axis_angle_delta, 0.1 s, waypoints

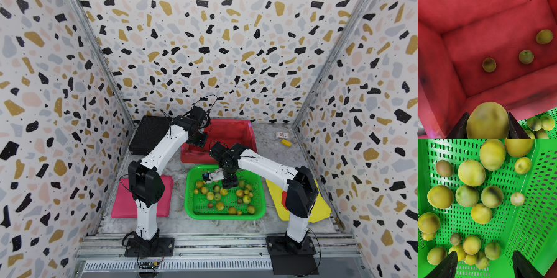R 251 -32 127, 3 4 -100, 99 14 4, 60. L 421 98 215, 39 -17 -91, -37 -93 1, 41. Camera -121 69 891, 64 -2 -77, -1 -100 2

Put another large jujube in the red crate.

right position: -0.6 0.2 -1.7; rotation: -0.78 0.62 0.02 3.4; gripper: 6.1
left position: 1.3 -0.5 1.6; rotation: -0.37 -0.86 -0.35 3.9; gripper: 3.6
